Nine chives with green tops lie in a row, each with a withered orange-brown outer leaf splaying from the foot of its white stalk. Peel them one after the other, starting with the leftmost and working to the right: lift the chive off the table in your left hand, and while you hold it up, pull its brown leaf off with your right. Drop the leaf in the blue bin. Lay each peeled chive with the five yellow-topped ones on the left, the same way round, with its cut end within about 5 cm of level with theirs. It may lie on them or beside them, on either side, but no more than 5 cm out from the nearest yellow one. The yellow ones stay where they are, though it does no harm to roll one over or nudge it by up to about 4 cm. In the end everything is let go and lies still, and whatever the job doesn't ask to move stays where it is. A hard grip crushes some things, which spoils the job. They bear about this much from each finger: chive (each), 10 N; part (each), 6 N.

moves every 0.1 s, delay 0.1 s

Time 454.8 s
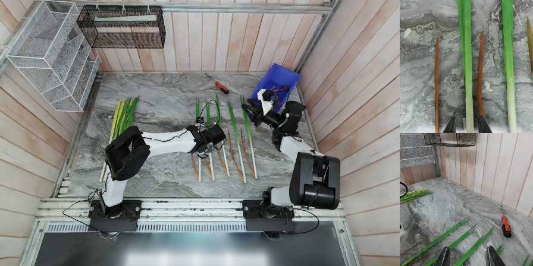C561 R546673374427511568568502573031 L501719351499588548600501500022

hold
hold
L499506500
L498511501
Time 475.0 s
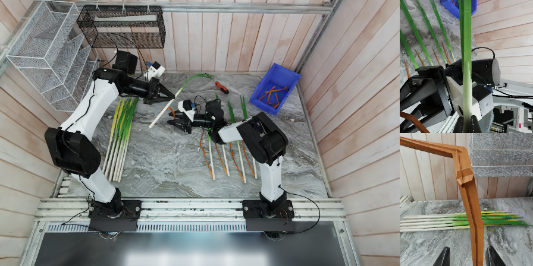C561 R469684362401502510510502599032 L478656367590544504544413476008

R498498503
R499499502
hold
hold
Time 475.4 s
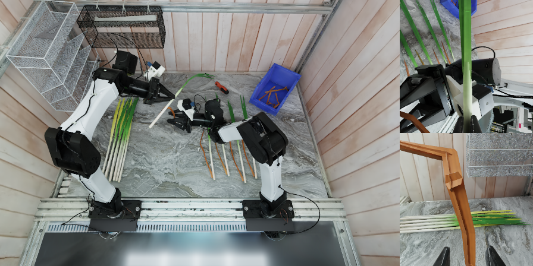C561 R468684363401503511511502599032 L478656367590544504544413476008

hold
hold
R500499499500500500475
R500499499500500500475
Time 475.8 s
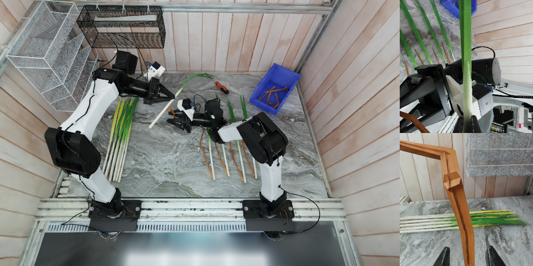C561 R468684364401503511511502599019 L478656367590544504544413476008

R500499499500500500488
hold
hold
hold
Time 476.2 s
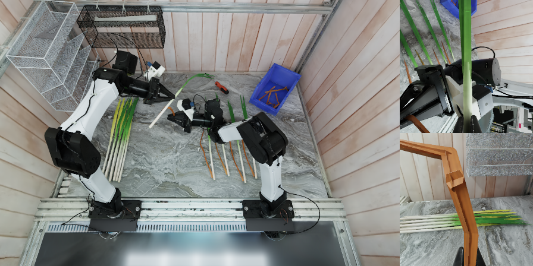C561 R468684363401503511511502599004 L478656367590544504544413476008

R502498502500501501500
R503498504500503501500
R506497509500506501500
R510496514501510501500
R516493521501515500500 L497501499
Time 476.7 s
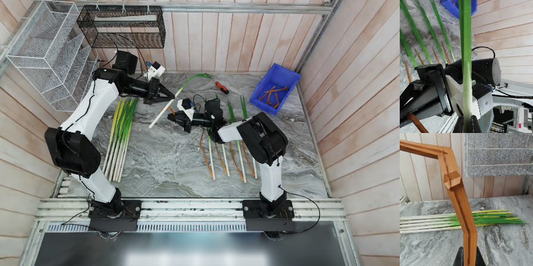C561 R468684365401503514514502599004 L478656367589544504544413476008

R522490526501520501500 L494500497
R530484531501525501500 L485501494500500501500
R538480536500530501500 L476501492501499503500
R548476541500534500500 L465503491503496509500
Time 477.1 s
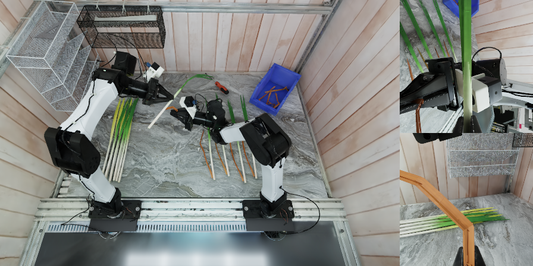C561 R474681371406503533533501594004 L475657367589546505546414478008

R554472541500537500500 L459503490505495513500
R565470542499537500500 L449504490507493520500
R574470543498536499500 L442505490509492525500
R582473544496534498500 L435507491510490530500
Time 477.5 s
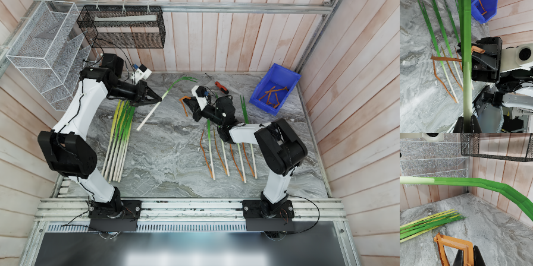C561 R490671383423503563563500578004 L460661367580558513560422480008

R585477542495531497500 L430508492511489533500
R584479539494527497500 L427509493511489535500
R582478538494525497500 L425512493511488536500
R580474537495523497500 L425517494509488536500
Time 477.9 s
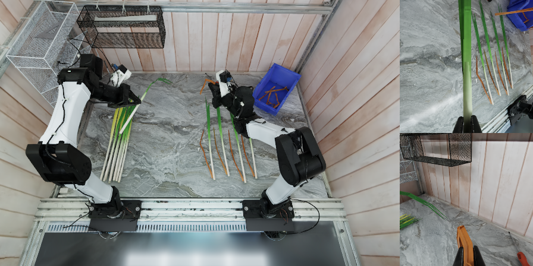C561 R518664397446509584584501554004 L439664367557577529582446482008

R579472535495522497500 L424519495509488536500
R580475534495521498500 L422519498510488536500
R580479533494520498500 L421520499511488537500
R581485533493520498500 L427530495511490532500
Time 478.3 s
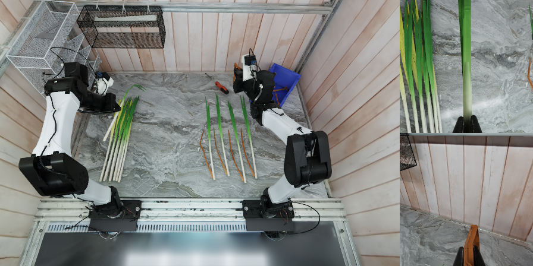C561 R545656409468514594595502532004 L417674364526589538597475492008

R581492535492520498500 L434538493511492528500
R580504537490519498500 L450548487510496520500
R581512538488519498500 L463552486510499514500
R578513535488518499500 L476550484510501510500
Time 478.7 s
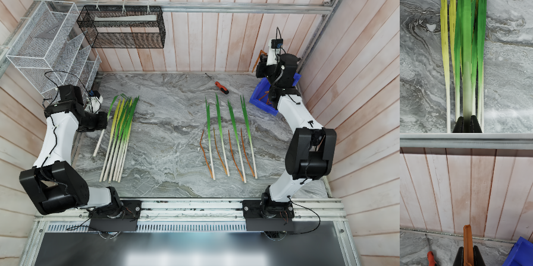C561 R571651420490520597599502510004 L403694355507591540600492499008

R575510533490518499500 L484546485510501508500
R566508527491516499500 L489538490511502507500
R559507524492514499500 L491532495511502506500
R547508519493511499500 L491524502511502506500
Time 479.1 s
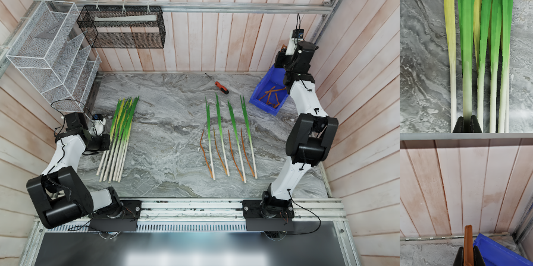C561 R594653430508529596600502492004 L400714345505591540600495499008

R541508515494509499500 L491518507510502505500
R529508510495507500500 L491509511509502505500
R522506507497505500500 L492504512508501504500
R514504504498503500500 L494500511506501503500
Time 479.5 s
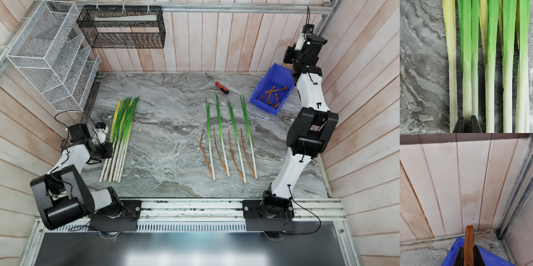C561 R603654434515534593599501484004 L400720344503589545600497498008

R510502502 L495498509505501502500
R508500502 L495496507504500502500
R508499502 L496497505503500502500
R508498502 L497497504
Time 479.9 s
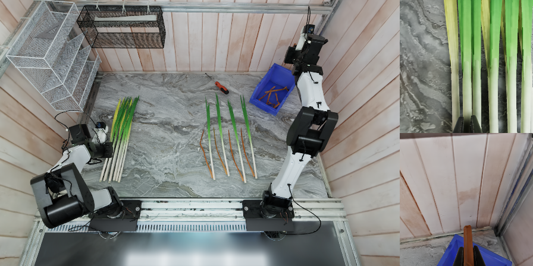C561 R604655434515536592599501483004 L399721345503588547600498498008

R508498502 L497497504
R507499502 L497497503
R504499502 L497498502
R501498502 L498498502
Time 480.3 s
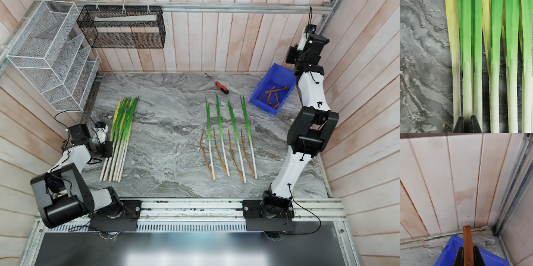C561 R606656434516536592598501482004 L399720346502588548600499498008

R499497501 L498499501
R499496501
R499496501
R499497501
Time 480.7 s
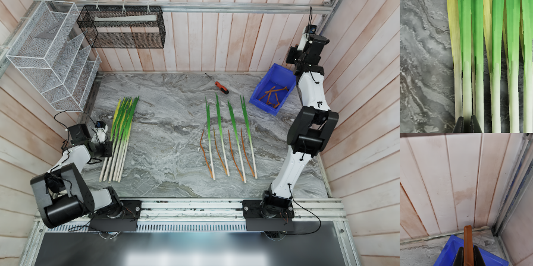C561 R606655434516535592598501482004 L399720346502588548600499498008

R499497501
hold
hold
hold
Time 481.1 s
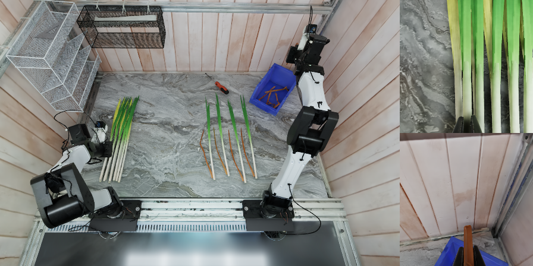C561 R606655435517534592598501482004 L398720346502588548600499498008

hold
hold
R500509500497501500500 L500500500500500500514
R500518499494501501500 L500499500500500500514
R501542499486502502500 L500500500500500500508
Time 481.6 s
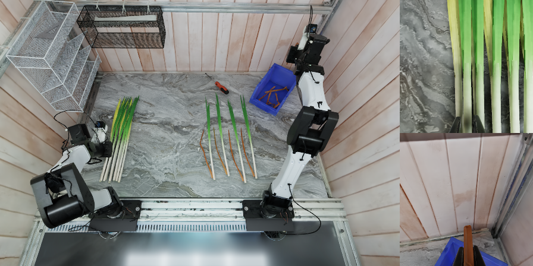C561 R606655435517535592598501482004 L398720346502588548600499498021

R500565498479503504500
R499584496472504505500 L500492500
R496594492467504506500 L501485500
R491586486468504507500 L514470501
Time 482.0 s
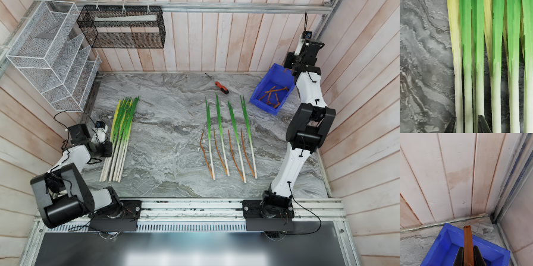C561 R608674436519552583598500478004 L399720346502588548600499498021

R487575480470503507500 L527456504
R482551470476503506500 L554461504500499500507
R479531465481502504500 L572474501498496498507
R481518467486502503500 L581492496495492497505
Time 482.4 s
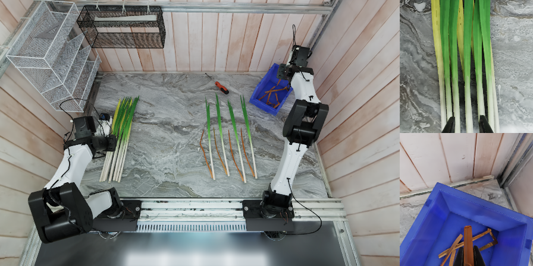C561 R605691432517570569597500476004 L415706349505585552599501489027

R483510469489501503500 L576498497494487498500
R489497476494501502528 L572497503497483500500
R494490482497501501528 L571496508500482501500
R494484483500499501515 L570496510501482501500
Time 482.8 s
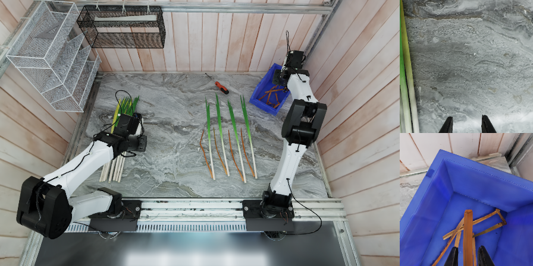C561 R601695428517575564597500475031 L445707347506589546599500487028

R493481482501497500500 L571496511503482500500
R490466477507492500500 L572497511503483500500
R488449476513487499500 L574499510503485501500
R479436468520480500500 L574501509502486501500
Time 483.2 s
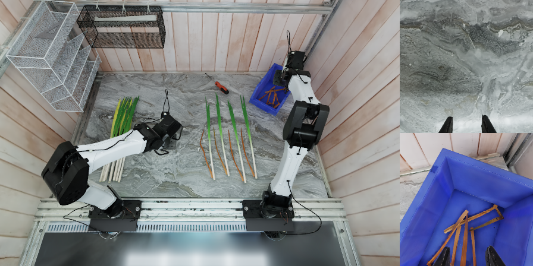C561 R599691423514573567598500479031 L474707350504588547600499494028

R473429465525475500500 L573503508502488502500
R462442457526470502500 L570507505502489503500
R451457454526467503500 L567511503501490504500
R441475450524465505500 L552521501501492505500
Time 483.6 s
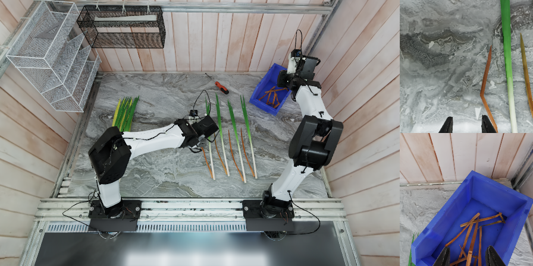C561 R592673410497555584600503502031 L503709353503588548600496500028

R436484448522464505500 L536529499500493506500
R436486447522465506500 L514528497500494507500
R437485446523465506500 L504523498500495506500
R443485451521469505500 L497512498501496505500
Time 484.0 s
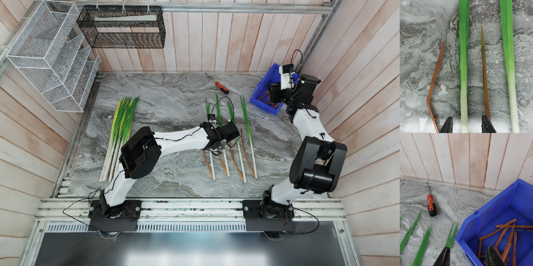C561 R574673395467538587594506533031 L515718353500588547600498503028

R449487456519472504500 L496504499502497504500
R462489466514479503500 L496501499502498504500
R469493473510483502500 L496501499502498504500
R478495481506488502500 L497501499502498504500
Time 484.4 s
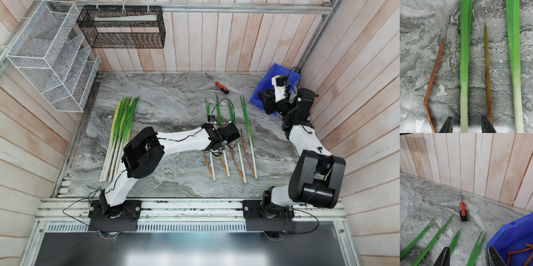C561 R564669386450523584586502551031 L515719353499588547600498505028

R485499485503492501500 L497501499502498504500
R488502487501494501500 L496502498501499504500
R490505488499495501500 L495503497500499504500
R490506488498495501500 L496503498
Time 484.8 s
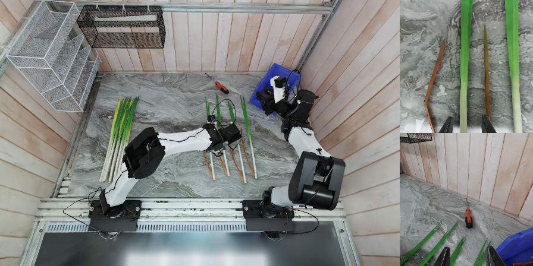C561 R562667385447519583584500554031 L514719352497587548600500506028

R491507489498496501500 L498502499
R492506491498497501500
R495505494498498501500
R498503497
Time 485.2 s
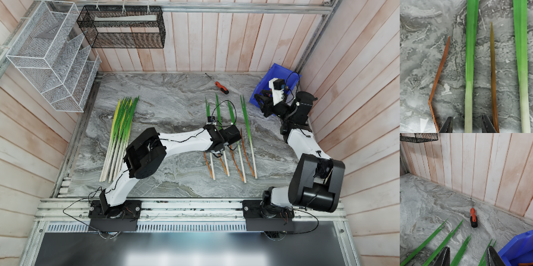C561 R560668383444519581582501557031 L514719352495588548600502507028

R500502499
R500502499
R501502500
R501502500
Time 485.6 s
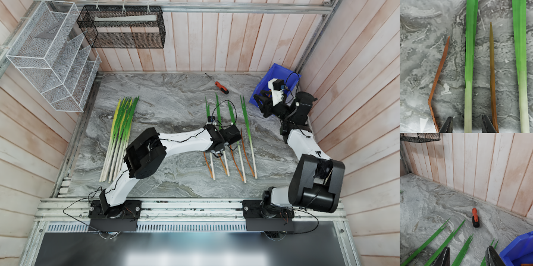C561 R560668382444519580582501557031 L514719352495587548600502507028

R501502500
hold
hold
hold
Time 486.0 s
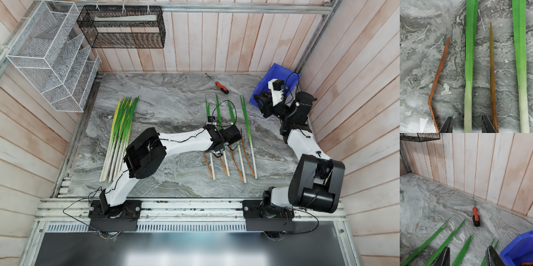C561 R559669382444520580582502557031 L514719352495587548600502507028

hold
L498504502
L496509503
L496516503
L495523502
L495523500
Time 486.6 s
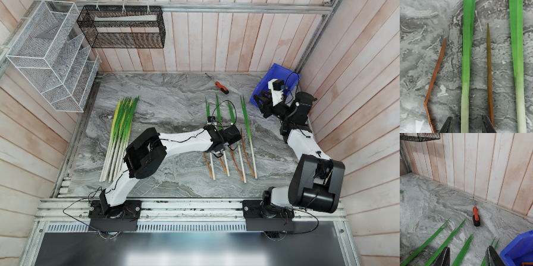C561 R559669382444520580582502557031 L514721353496587549600500507028

L495521500
L495515500
L495510500
L495508500
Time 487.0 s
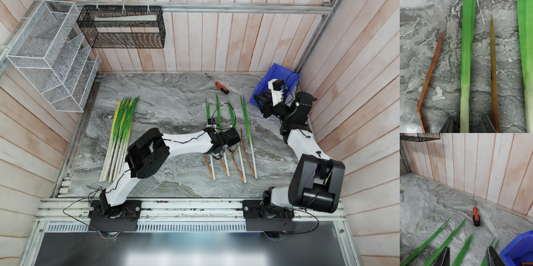C561 R559669382444520580582502557031 L515724353497587549600500507028

L494509500
L494507500
L496505501
L496504500
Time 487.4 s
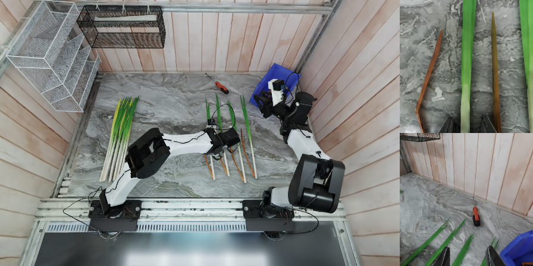C561 R559669382444520580582502557031 L514725353497587549600500506028

L496505500
L496504499
L496504499
L496504499
L496504500
L496504499
L496504499
L496504499
L496504499499500501480
L496504499499500501480
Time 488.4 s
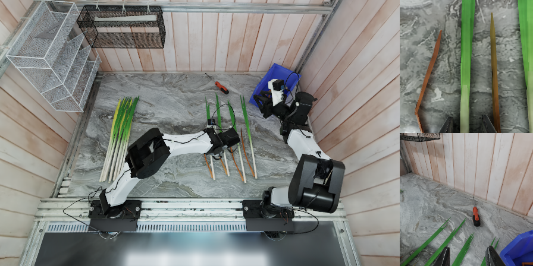C561 R559669382444520580582502557031 L514725353497587550600500506018

L496504499498500501490
L497504497
L497504498
L497504498
L497500498498501500500
L497495498497501499500
L498483498497502496500
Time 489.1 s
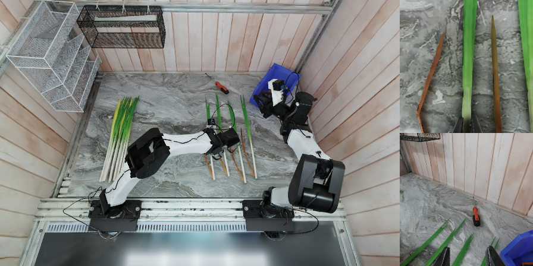C561 R559669382444520580582502557031 L514725353497586550600501505008

L499470498496503493500
R496501499500498500500 L499449498496505489500
R491502497501497500500 L502428499497507484500
R479504493501492501500 L503408502498510477500
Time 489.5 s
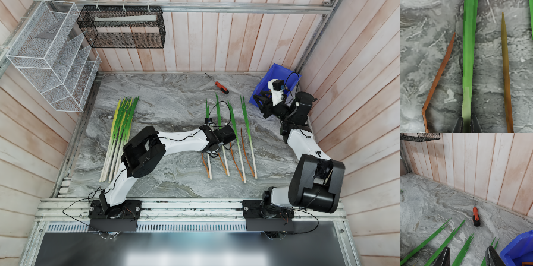C561 R559669382443520580582502557031 L510721353500590544600498503008

R467507489501488502500 L503398504499513473500
R450509484503482503500 L493403507498515470500
R439510480504478505500 L487413510497517469500
R429512477504473506500 L481424511496520467500
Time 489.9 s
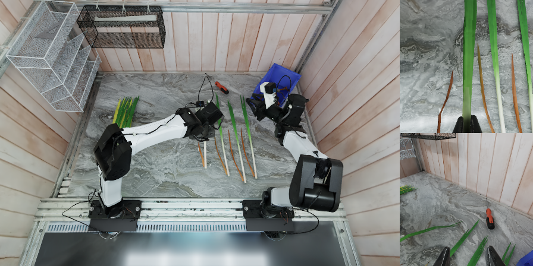C561 R546672378432518571573503569031 L505695358526589538596473497008

R424513475504471507500 L482426513496522465500
R422511474505470507500 L483426512498523462500
R421509472506470507500 L484424511500524461500
R423508472506471508500 L483422509501525460500
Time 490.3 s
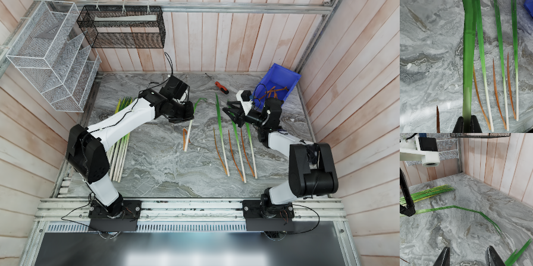C561 R520679371413513547548506588031 L491682367554580525584446493008

R426506473507472508500 L483420508502526460500
R436501479507475508500 L489421505504524463500
R445494484508479508500 L494428503505523467500
R462490489508485507500 L501447495504520475500
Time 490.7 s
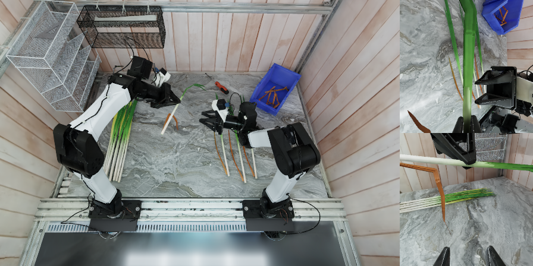C561 R498684364403507521522506597031 L479667375579560515561422486008

R474492491506489505500 L505457491503517480500
R486494495504493503500 L509464488504513485500
R492496498502495502500 L510466490506510489500
R495498500501497502500 L509469493507507491500
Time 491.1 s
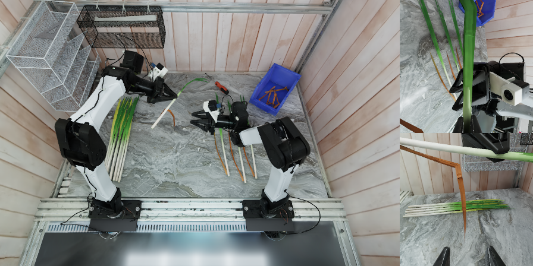C561 R492683362401503514514502599031 L479664374586551504551415484008

R496499500 L508471495507505492500
R496500500 L508472497507504493500
R496500500 L507473497507504493500
R497500500 L507475498507503494500
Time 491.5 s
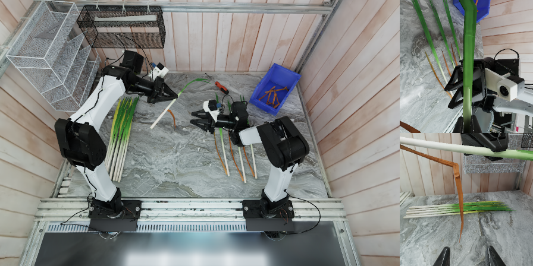C561 R492682362401502513513502599031 L480661373588548503547414482008

R498500499 L505481498506503496500
L504487498504502498500
L502491498503501499500
L501495498
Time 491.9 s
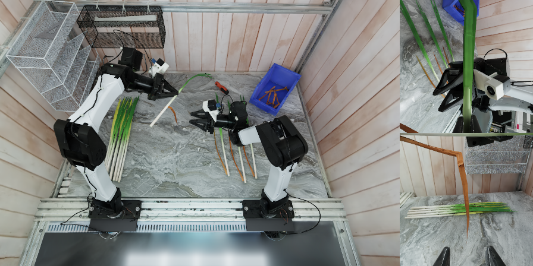C561 R491682362401501512512502599031 L481657374590544503544413477008

L500498498
L500498498
L500499498
L500499498
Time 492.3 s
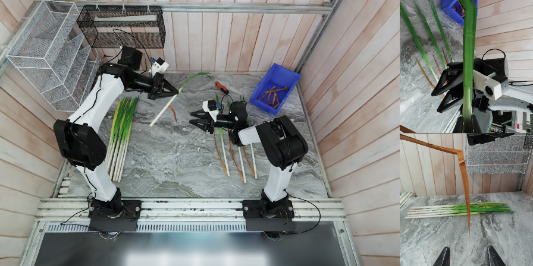C561 R491682362401501512512502599031 L481656373590544503543413477008

hold
hold
L500503500
L500503500
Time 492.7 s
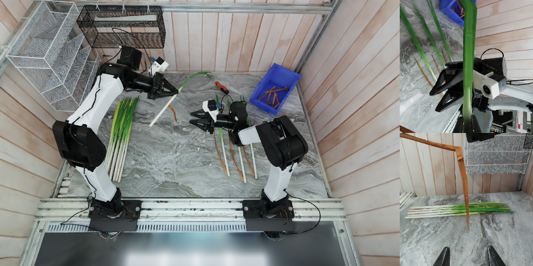C561 R491682362401501512512502599031 L481656373590544504543413476008

L500503500
L500503500
R493500501 L499503500
R486500501 L499503500
R469500503 L499503500
R457501505 L499503500
R452502507498502499500 L499502500
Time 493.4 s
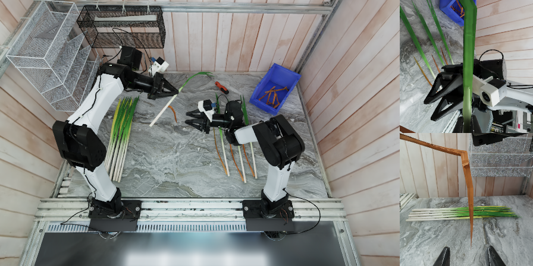C561 R482681361400500508508500600031 L481656373590544503543413476008

R454503509497504498500 L499502501
R468504511497505498500
R479506511497506498500
R492507510497505498500
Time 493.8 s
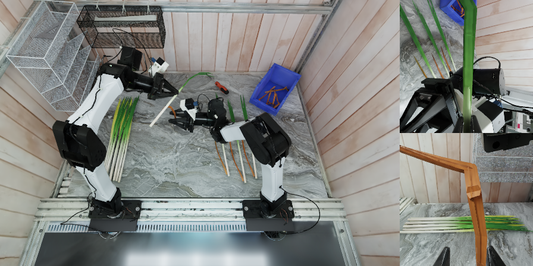C561 R469680362400500507507500600031 L481656373590544503543413476008

R498507509498505498500
R500504506498503498500
R501503505499503499500
R501502504
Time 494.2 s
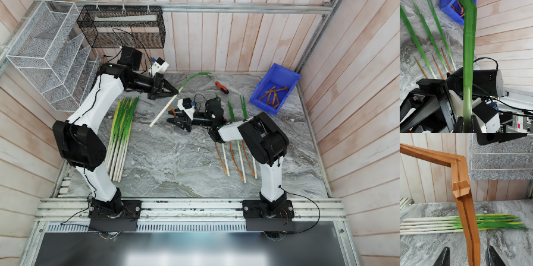C561 R468682363400501509509501600031 L481656373590544503543413476008

R501502504
R501501503
R501501502
R500501502
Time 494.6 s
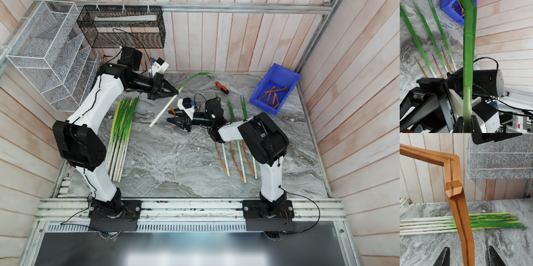C561 R468682364401502511511502599031 L481656373590544503544413477008

hold
hold
hold
R500500500500500500475
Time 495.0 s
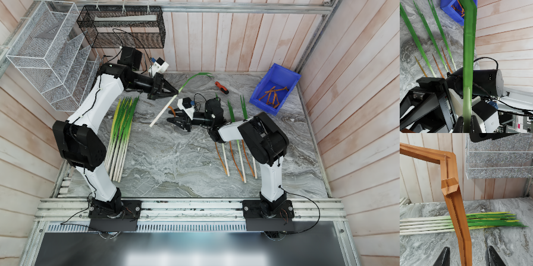C561 R468682364401502512512502599031 L481656373590544503544413477008

R500500500500500500475
R500500500500500500488
hold
hold
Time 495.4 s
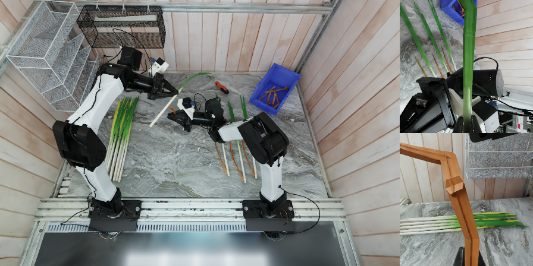C561 R468682364401502512512502599004 L481656373590544503544413477008

hold
R501499502500501500500
R503499504500502500500
R506498509500506500500
R509497514500510500500
R515494520500515500500 L497500499
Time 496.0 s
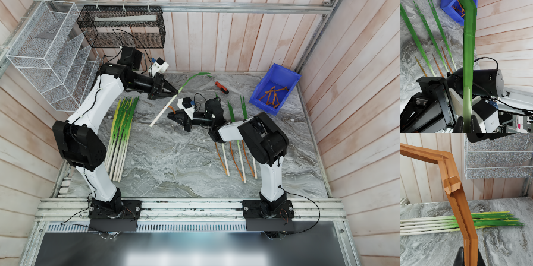C561 R468682365401502514514502599004 L481656373590544504544413476008

R520491525500519500500 L494499497
R530485530500525500500 L486500494500499502500
R537478533501529500500 L478501492500498503500
R546469534502532501500 L466503492502496509500
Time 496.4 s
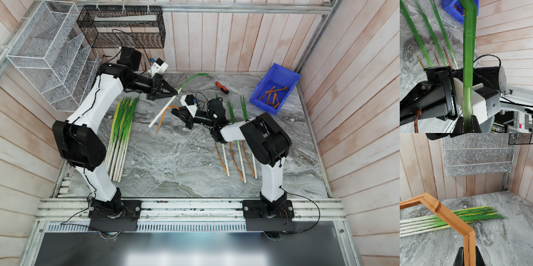C561 R475682373406504534534503594004 L478657373589546504545414477008

R552464535502535501500 L458505491504494514500
R564464538501536500500 L449506490506492520500
R572466540499536499500 L443507490508490524500
R580469540498533498500 L436510492509489529500
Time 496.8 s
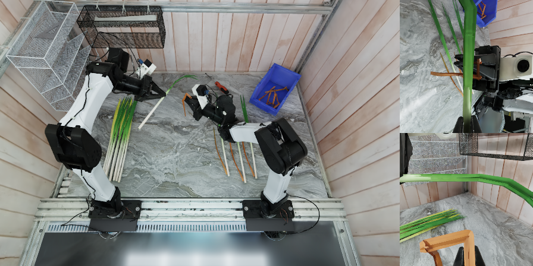C561 R491671385423503563564501577004 L464660373580558513560423478008

R583473538496530497500 L432514493509488532500
R583476535495527497500 L430519494508487534500
R581474534495525497500 L428522494507486536500
R579470534496523497500 L426523495507486536500
